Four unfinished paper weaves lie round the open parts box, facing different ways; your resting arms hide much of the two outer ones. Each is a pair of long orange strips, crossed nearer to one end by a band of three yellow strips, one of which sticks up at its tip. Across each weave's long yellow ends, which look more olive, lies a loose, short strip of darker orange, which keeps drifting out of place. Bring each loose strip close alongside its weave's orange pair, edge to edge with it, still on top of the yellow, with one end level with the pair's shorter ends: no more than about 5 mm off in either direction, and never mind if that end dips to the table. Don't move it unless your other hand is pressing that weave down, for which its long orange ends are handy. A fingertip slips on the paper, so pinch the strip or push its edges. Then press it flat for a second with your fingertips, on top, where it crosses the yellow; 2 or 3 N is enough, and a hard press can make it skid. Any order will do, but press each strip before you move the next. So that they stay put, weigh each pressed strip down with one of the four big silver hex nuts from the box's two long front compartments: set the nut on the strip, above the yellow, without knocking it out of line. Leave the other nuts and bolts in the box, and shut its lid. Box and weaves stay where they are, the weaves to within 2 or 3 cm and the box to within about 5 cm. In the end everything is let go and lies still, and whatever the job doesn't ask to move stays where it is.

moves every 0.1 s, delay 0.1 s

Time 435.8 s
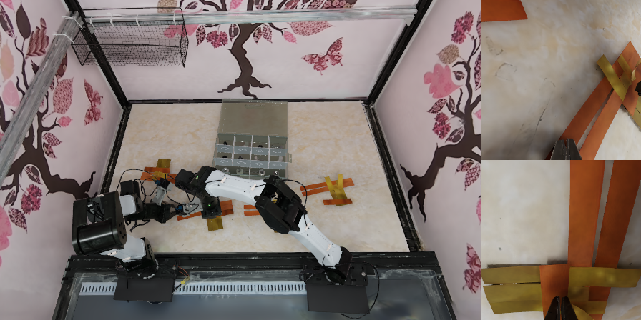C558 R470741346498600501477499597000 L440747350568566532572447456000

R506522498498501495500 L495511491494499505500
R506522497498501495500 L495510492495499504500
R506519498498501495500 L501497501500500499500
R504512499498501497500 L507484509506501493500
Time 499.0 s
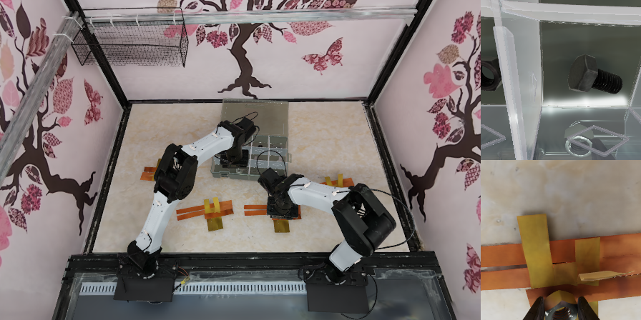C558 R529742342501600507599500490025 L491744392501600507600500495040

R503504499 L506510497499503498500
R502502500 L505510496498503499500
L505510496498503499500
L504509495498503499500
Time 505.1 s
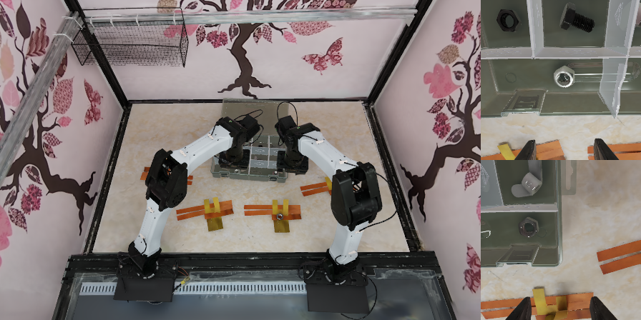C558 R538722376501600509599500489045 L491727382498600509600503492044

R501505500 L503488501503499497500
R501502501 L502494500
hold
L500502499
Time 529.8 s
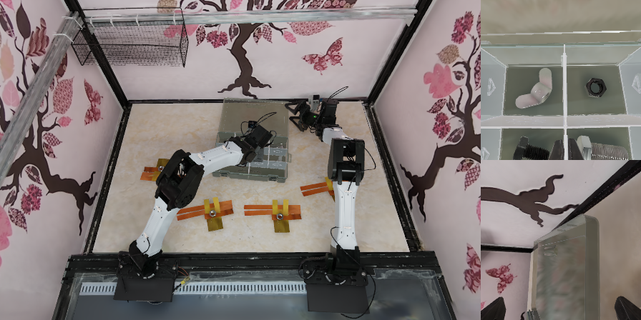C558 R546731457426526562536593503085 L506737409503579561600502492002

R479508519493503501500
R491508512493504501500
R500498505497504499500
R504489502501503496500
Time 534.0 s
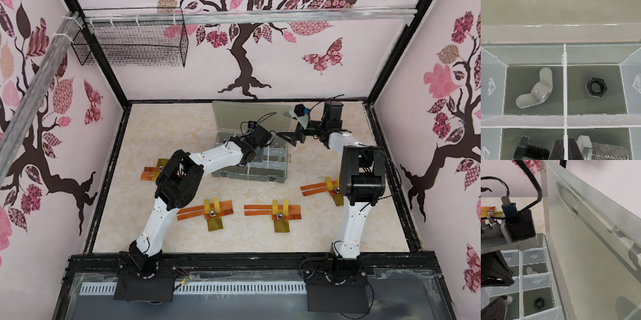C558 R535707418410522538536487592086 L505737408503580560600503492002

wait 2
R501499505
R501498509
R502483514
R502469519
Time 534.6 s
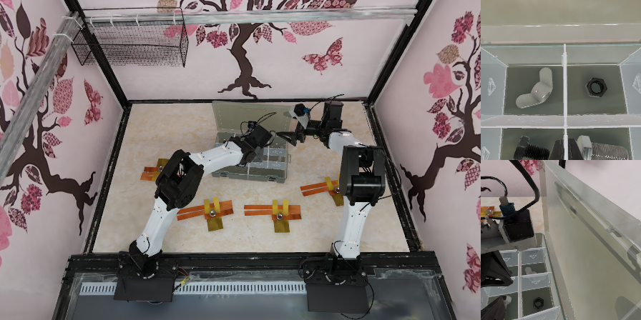C558 R535706418410522538536486592086 L505737408503580560600503492002

R502442515
R501422508
R501429501497500501500
R501439495496500501500
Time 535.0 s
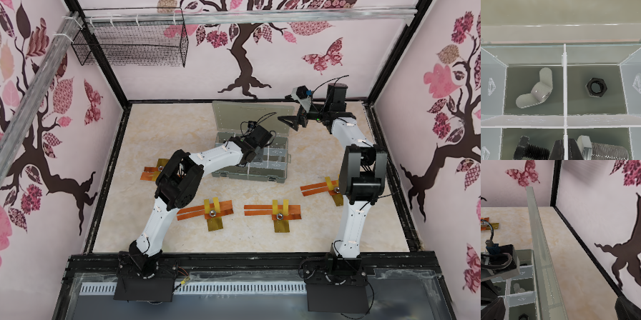C558 R536689425410520539536483592086 L505737408503580560600503492002

R500464492495500500500
R500480492495501500500
R496489498488508495460
R492491504482515490460
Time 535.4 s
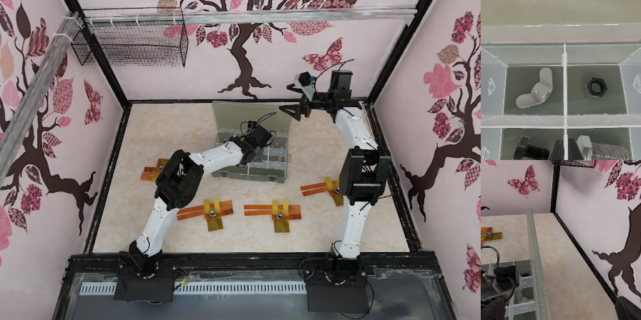C558 R536680425411523539537487592077 L505737408503580560600503492002

R483488513473534483460
R478494520465551479460
R480507523468564484461
R489514526475571489481
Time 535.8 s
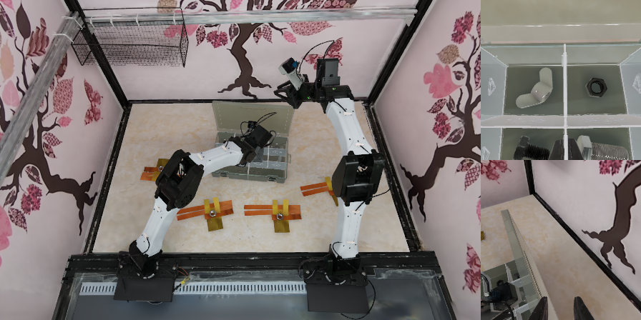C558 R526672428429544555560496580009 L505737408503580560600503492002

R508530523482560493500
R520526521489548496500
R526530516492532496500
R523534511492521496500
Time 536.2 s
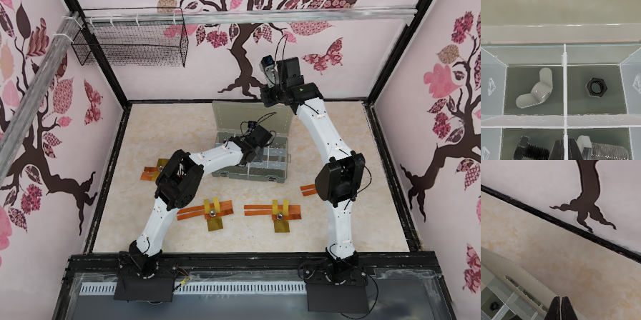C558 R519678431466562571590500544000 L505737408503580560600503492002

R513538506493511497500
R508542503494506498500
R505531504496504499500
R502511506501503501500
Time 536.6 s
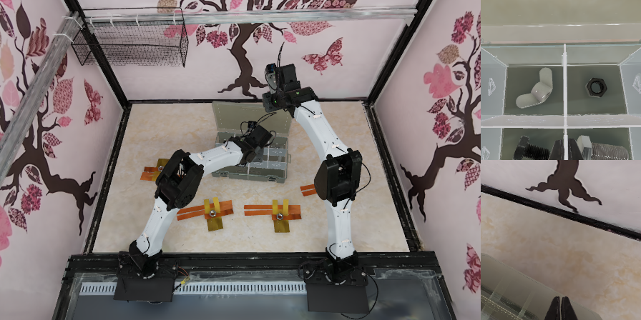C558 R522688431476568569594499534000 L505737408503580560600503492002

R502505503
R502505502
R503504501
R503504501
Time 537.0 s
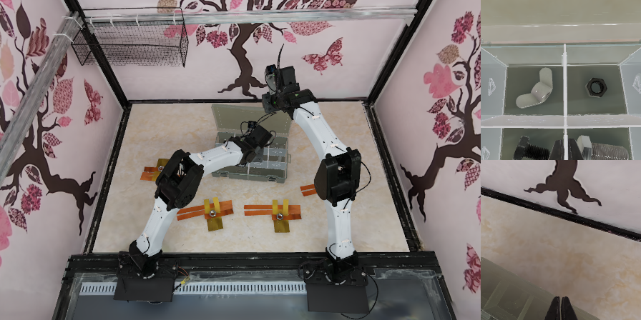C558 R522689432476568570595499533000 L505737408503580560600503492002

R502504500
R502504499
R502503499
R501503498
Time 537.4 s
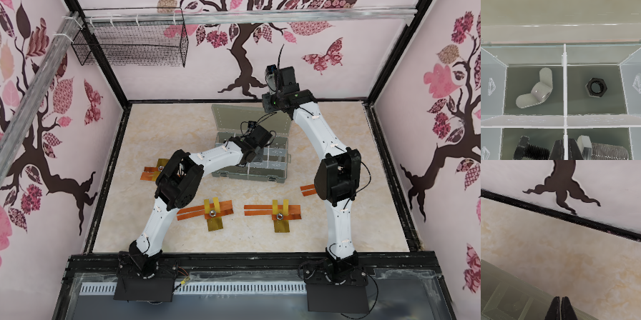C558 R522690433477567570595500532000 L505737408503580560600503492002

R501502498
R501502498
R501502498
R501502498
R501502498
R501502498
R501502498
hold
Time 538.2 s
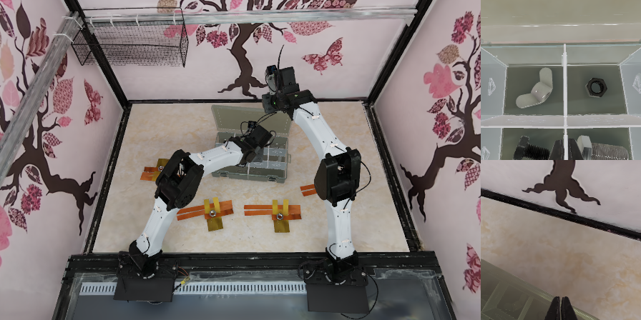C558 R522690433477568570595500531000 L505737408503580560600503492002

hold
R500496501
R499494502
R499494503
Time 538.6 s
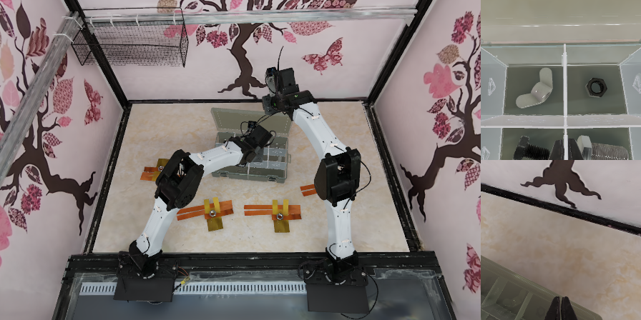C558 R523692432478570568595499531000 L505737408503580560600503492002

R499494503
R499494503 L500501500500500500522
R499494503 L500501500500500500522
R499494503 L500503498498501500516
R499494503 L502508491494502499500
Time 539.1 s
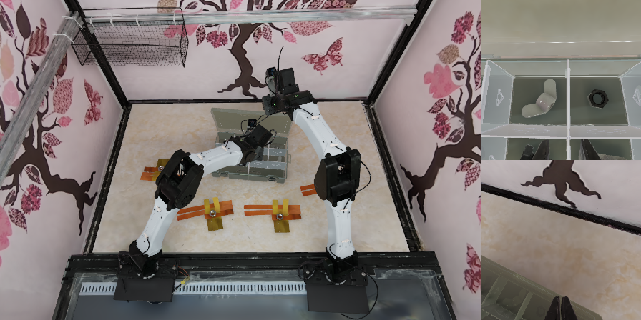C558 R523692432478570568595499531000 L505735411501576565600505493023

R499494503 L503503490494502498500
R499494503 L504497491495502497500
R499494503 L503480486494502497500
R499494503 L502463480494502497500
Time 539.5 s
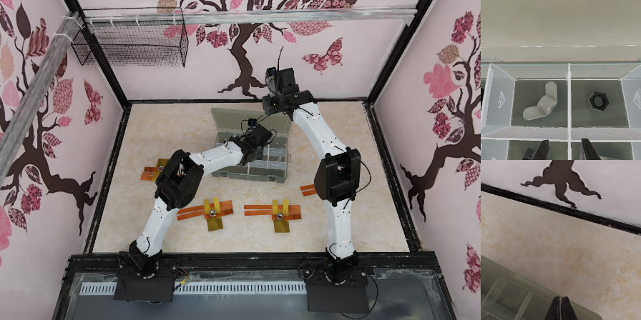C558 R523692432478570568595499531000 L505734412501575566600505493023

R499495502 L501456477494502497500
R499497502 L500459474493502498500
L499478463492502499500
L497496453490501501500
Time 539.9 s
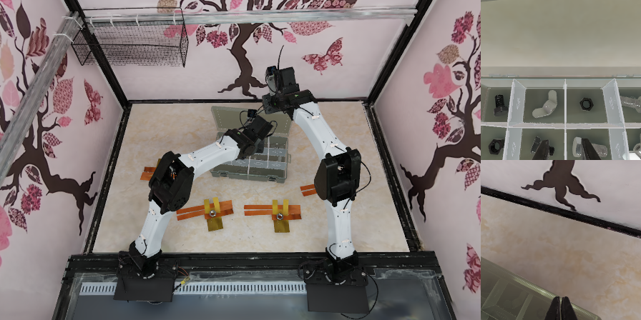C558 R523691432478569569595499531000 L505718410504572569600502493023

R500499500 L491506430489501501500
R500500500 L487510412488501502500
R498502490496499499500 L470508408489500501500
R497504481493498497500 L457502416491499500500
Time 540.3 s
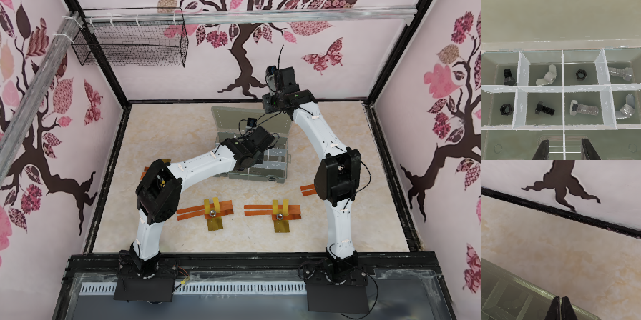C558 R523690432478568570595499531000 L503714389505573568599503490023

R496511461484497495500 L434505444492498500537
R496517444477496492500 L422509467492497500537
R493527428475497491500 L420515486491498501520
R493534418476497491500 L426518494491500501500
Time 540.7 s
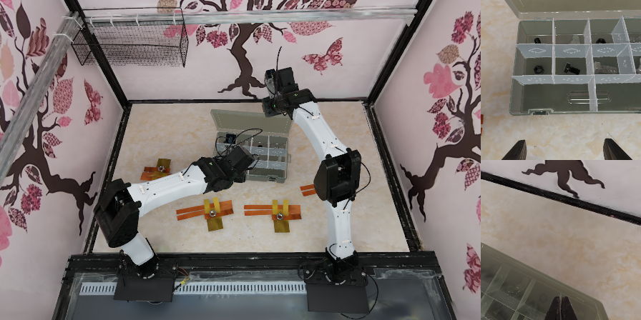C558 R522693426479576562594499533000 L484710376503573569600502493059

R494543417480499493500 L450519492490504500500
R497549423484500494500 L471520489489507500500
R498555435487501496500 L492520486489508499500
R498557445491502497500 L502522485489508499500
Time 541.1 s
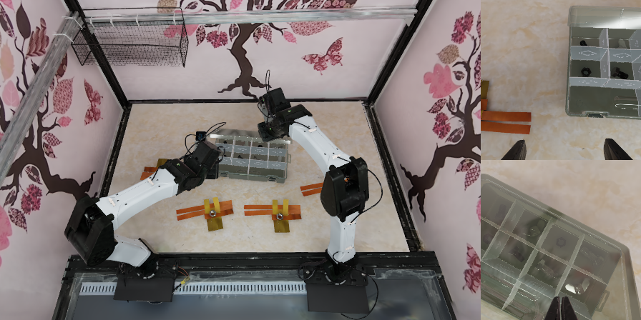C558 R520704402483587546593499536000 L465709379499572570600504498060

R497558457493502498500 L505522484489506498500
R497559463494502498500 L504521484489505498500
R498551473495502498500 L503520485489504498500
R500543479495502498500 L503520485489504498500
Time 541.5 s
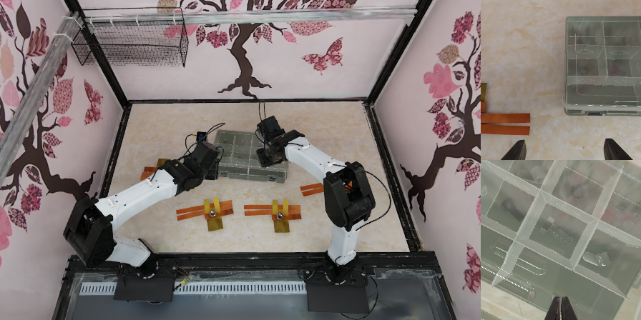C558 R520723387486592537593499536000 L465710378501572569600504495060

R501528486496502498500 L502518486490503499500
R502521489496501497500 L502514488492503499500
R503517489495501497500 L501510491494502499500
R504518488495500496500 L501507495496501499500
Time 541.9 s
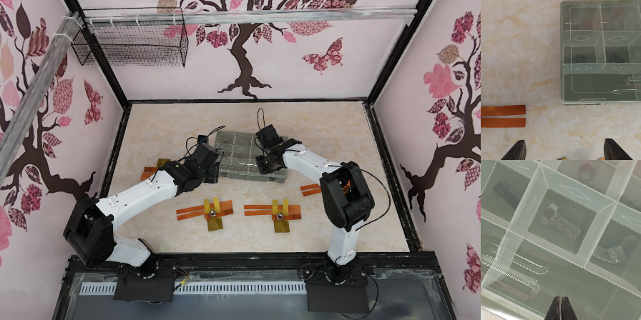C558 R519728386486592537594500535000 L466713375504576564600503491060

R505518487494500496500 L500503498
R505518487494500496500
R504516488495500497500
R503514490496500497500
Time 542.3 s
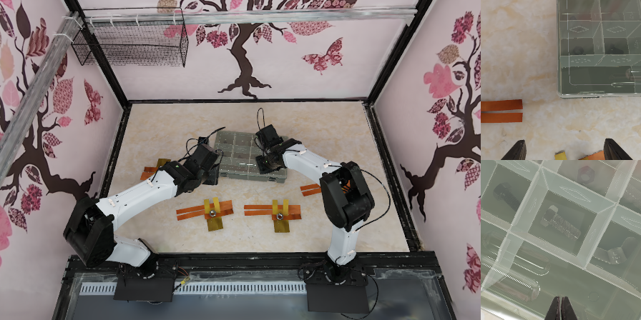C558 R519728386486592537594500535000 L466714374505578562600501490060

R499504498500500499500
R495493506504501501500
R495483506505501502500
R496475506504501502500
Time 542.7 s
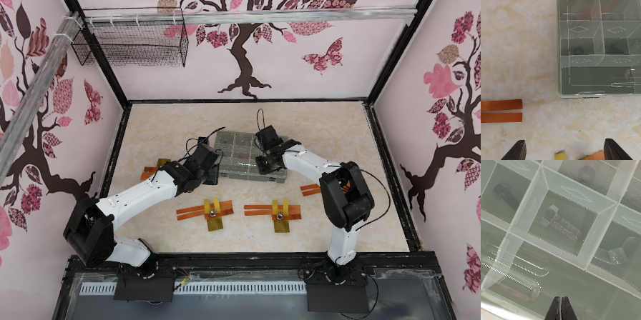C558 R519729386486591538594500535000 L466714374505578562600501490060

R497462504503500501500
R498451502
R510459496501500500540
R523471491500500499540
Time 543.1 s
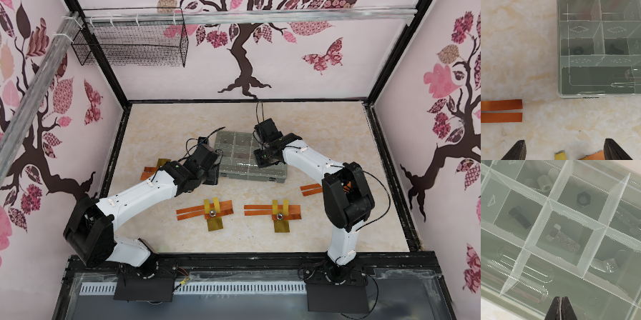C558 R517720389484589542594500535006 L466714374505578562600501490060

R533486487498500498540
R537496487497499498522
R526502486496498498515
R513503487496497499500
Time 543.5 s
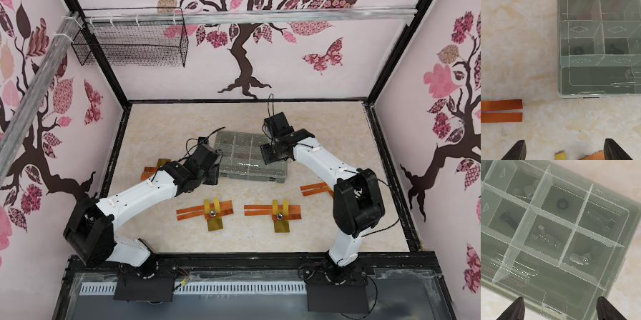C558 R527714389486589544595499532059 L466714374505578562600501491060

R503501489497497499500
R500500489498497500500
R501500489498497500500
R501500489498497500500
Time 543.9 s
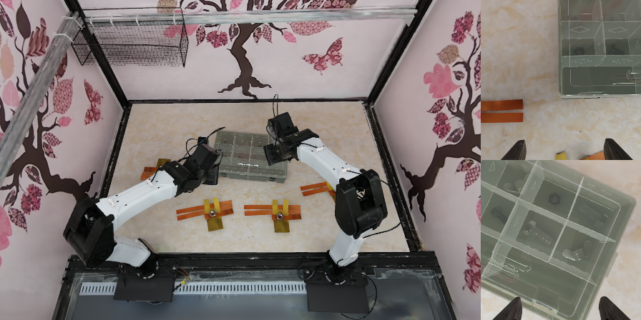C558 R527715389486589543595499532059 L465714374505578562600502491060

R500499492
R500498495
R500500497
R500501498
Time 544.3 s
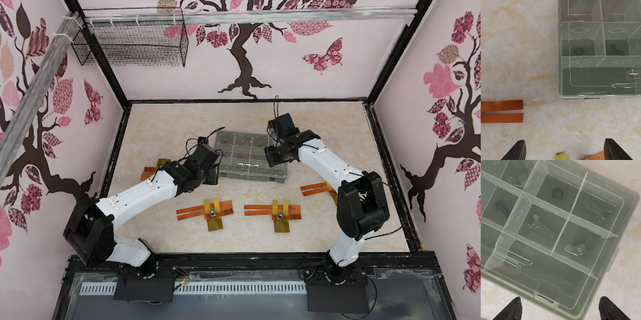C558 R528714387485589542594500534059 L466714374505578562600501491060

hold
hold
hold
hold
R499502500498500499460
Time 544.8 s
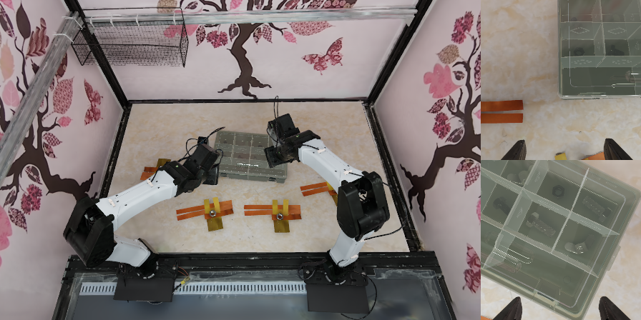C558 R528714387485590542594500535059 L466714374505578562600501491060

R499505499497500498460
R497515497490500496460
R494524497484500493479
R492532497478501491491
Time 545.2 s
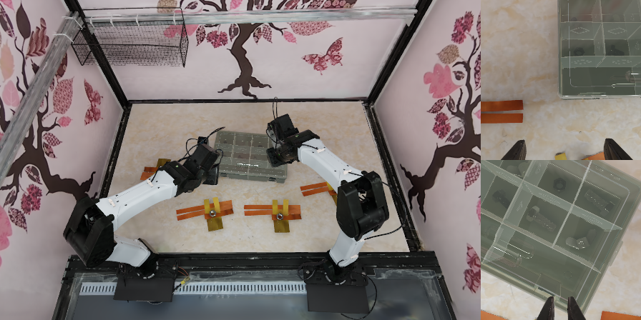C558 R527715385486592538594499535005 L466714374505578562600501491060

R493539493475501490500
R498533490479502492500
R501525490484502494500
R502519493490502497500
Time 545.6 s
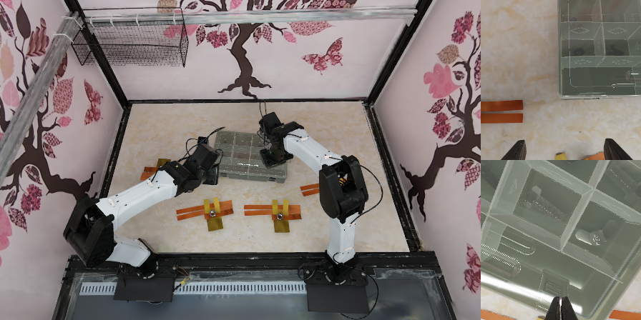C558 R525724385494598519593499537000 L466714374505578562600501491060

R500518497494502498500
R500519499496502499500
R500520498496502498500
R502523495494502497500
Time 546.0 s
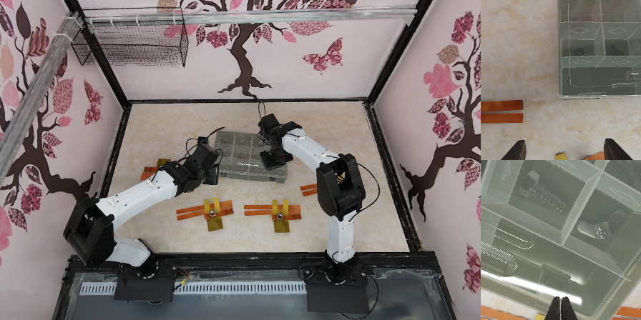C558 R525726384495599515593499537000 L466714374505578562600501491060

R503524494493502497500
R503522495494502497500
R502519496495502498500
R502516497496502498500
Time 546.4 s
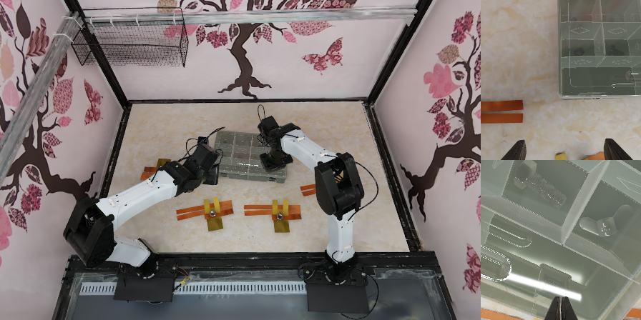C558 R525729383496599513593499537000 L466714374505578562600501491060

R501514498496502498500
R501514498496502498500
R501514499496502498500
R501512500497502499500
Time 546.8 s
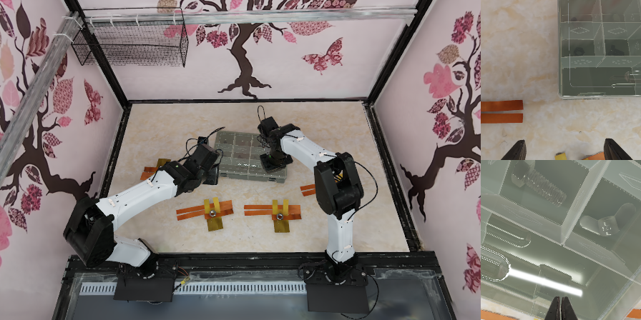C558 R525730383497599512593499536000 L466714374505578562600501491060

R500507500
R500506500
R500506500
R501506500
